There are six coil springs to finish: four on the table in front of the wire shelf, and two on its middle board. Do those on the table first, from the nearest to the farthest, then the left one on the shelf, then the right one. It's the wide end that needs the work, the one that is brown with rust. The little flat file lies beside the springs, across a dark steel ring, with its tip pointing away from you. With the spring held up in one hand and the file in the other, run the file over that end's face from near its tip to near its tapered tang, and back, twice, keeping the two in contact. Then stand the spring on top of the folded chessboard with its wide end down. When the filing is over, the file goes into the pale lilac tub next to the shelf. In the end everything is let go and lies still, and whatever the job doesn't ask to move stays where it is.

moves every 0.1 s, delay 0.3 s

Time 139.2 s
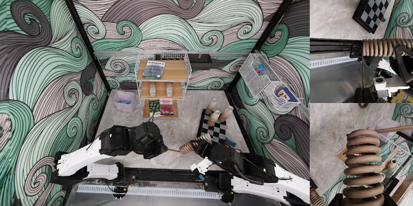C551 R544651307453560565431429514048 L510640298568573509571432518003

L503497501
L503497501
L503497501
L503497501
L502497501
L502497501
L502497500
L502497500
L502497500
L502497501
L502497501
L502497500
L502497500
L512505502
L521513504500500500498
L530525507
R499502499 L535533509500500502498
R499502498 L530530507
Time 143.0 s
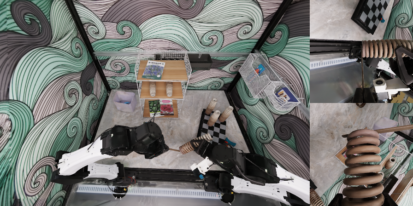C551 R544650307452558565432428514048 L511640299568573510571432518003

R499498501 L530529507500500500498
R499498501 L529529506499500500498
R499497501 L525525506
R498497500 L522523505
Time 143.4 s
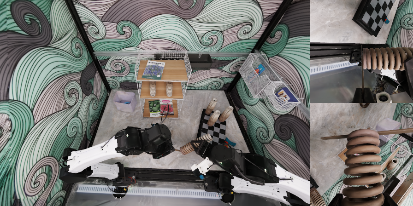C551 R544651307453560565430430515048 L519649301565575509573434518003

R498497500 L518519504
R498498500 L511511502
R498498500 L507506501
R498498500 L494491497
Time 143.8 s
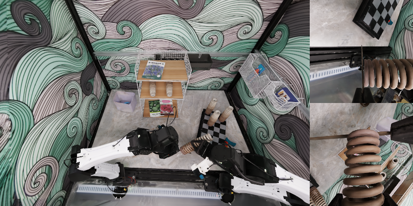C551 R545651307454560565430430515048 L526656302564576509574435519003

R498498500 L483480494500500498498
R498498500 L472468492500500497498
L463457490501500496498
R502502500 L459454489501500495498
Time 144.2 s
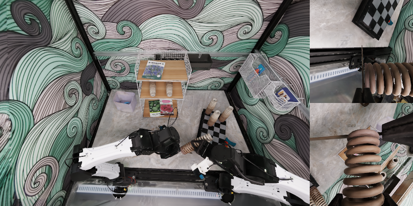C551 R545651307454560566431430515048 L527658303564576509574435519003

R504504499 L460457489501500496498
R504505499499500497490 L469467492500500497498
R504505500499500497490 L477476494
R504505500499500497490 L487486496
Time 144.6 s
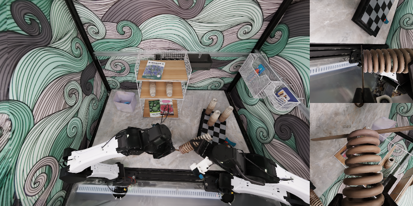C551 R543649308451557566433427514048 L518647300566574509572433518003

R504504500 L492491498
R503503500 L494494499
R502502500 L495494499
L495495499
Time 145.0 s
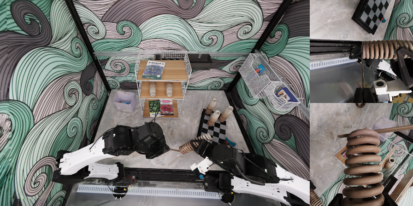C551 R543650307451558565432428514048 L512640299567574510572433518003

L495494499
L496495500
L497496500
L499498500
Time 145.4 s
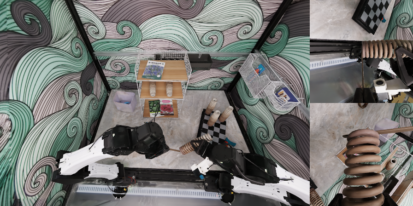C551 R544651307452559565431429514048 L511640299567574510572433518003

hold
hold
hold
R513499506499504497490 L489500503500497499498
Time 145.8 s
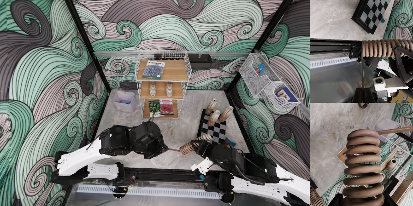C551 R544651307452559565431429514048 L510639299568573510571432518003

R526499511498507494490 L476500506500495499498
R532507512498511490490 L468507516500489500498
R531512510498511488490 L466519523500485503498
R523511506499509490490 L472533521497486509498
R525513510500512489490 L472547521494485514498
R529516513501516487490 L469549523493483514498
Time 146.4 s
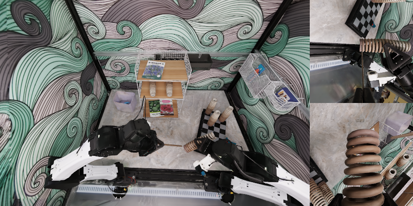C551 R551654310462565566428435523048 L504633303574565518561424521003

R527515513502515488490 L470548519493484514498
R531514513503517487490 L465545517493483512498
R535513513503518486490 L462543516494482511498
R534508512504517488490 L465543514493483512498
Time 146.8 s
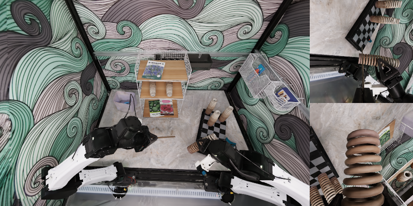C551 R557661311476573565422446532048 L497638313570564532556424532003

R537510512503518486490 L465545514492482512498
R540512511503519484490 L463546516491480511498
R536509510503516485490 L468545513490483512498
R539511509502517483490 L466546512489482511498
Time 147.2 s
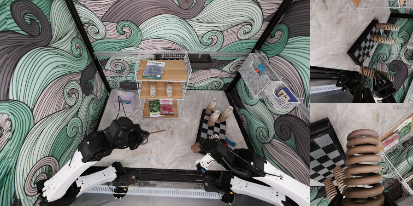C551 R562666313490575565422454541048 L488640318565562543549422538003

R541511508502517482490 L465545513490481510498
R536507507503515484490 L469545509489484510498
R539508506502515481490 L467545509489483509498
R542507505502517480490 L466545511489482508498
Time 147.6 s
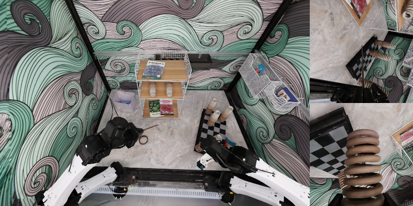C551 R570671315507577563424463553048 L480645325556562555542422546003

R538505504502514481490 L470544508489484508498
R542503502502515479490 L469544507489484508498
R544501501501515478490 L468544509489483507498
R541498500501513480490 L469542507488484507498
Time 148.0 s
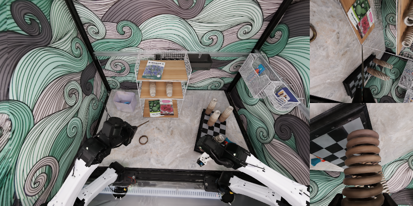C551 R576677317524578558428474564048 L471649331544562565532422553003

R545498498500514477490 L480538500488490507498
R545497497500514476490 L491532494488497506498
R542496496500512477490 L494532491487498506498
R537498495500510478490 L494533490487499506498
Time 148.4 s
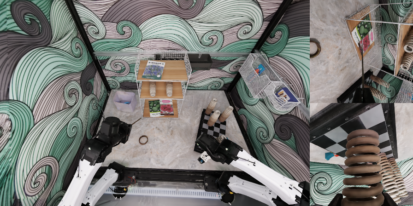C551 R584681318539576552435483574048 L463653337532562572524422557003

R532498494500507480490 L494534489486499506498
R530498494500506481490 L494534489486499506498
R528497495500504482490 L494531489487499506498
R526494497501503484490 L494525490489499505498
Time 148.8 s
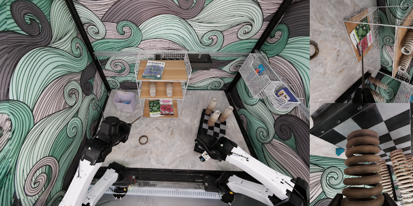C551 R590685318551573546442490581048 L463653337531561573523421557003

R524493497501503484490 L495517491492499503498
R523493497501503484490 L497510493495499502498
R523494497500502483490 L498505496497499501498
R523493496500502483490 L499502498
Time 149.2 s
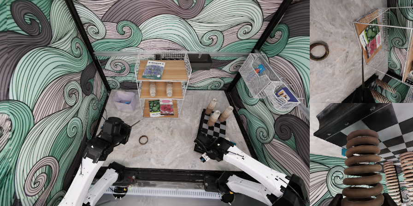C551 R593688317556571542446493584048 L462659336528568568525427563003

R522490496500501484490
R520487497500501485490
R520485497500500485490
R519485496500500485490
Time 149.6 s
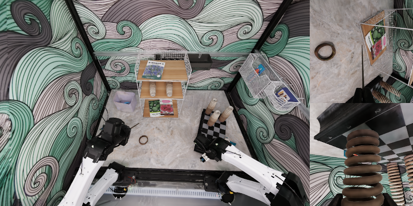C551 R594691317559570541448495585048 L461661335526571565526429566003

R519485496500500485490
R519485496500500485490
R519486495499500486490
R516488495499499487490
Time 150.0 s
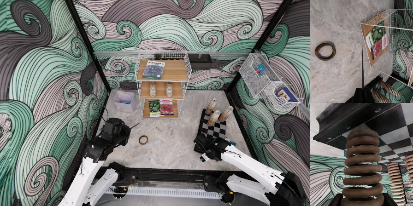C551 R594691318559570541448494585048 L461662335526571565526430566003

R513490495498499490490
R510492496499499492490
R507495497499500495490
R504497498
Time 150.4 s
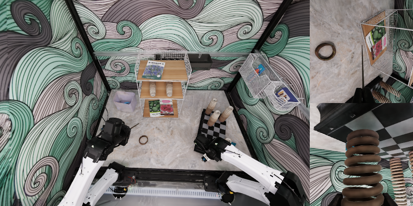C551 R597689317564565541448497585048 L461662335526571565526430566003

hold
hold
hold
hold
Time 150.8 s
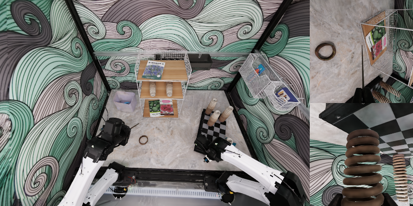C551 R599687317568561541448501585048 L461662335526571565526430566003

R499504500
R499506500
R499509500
R498510501
R497511503
R496511503
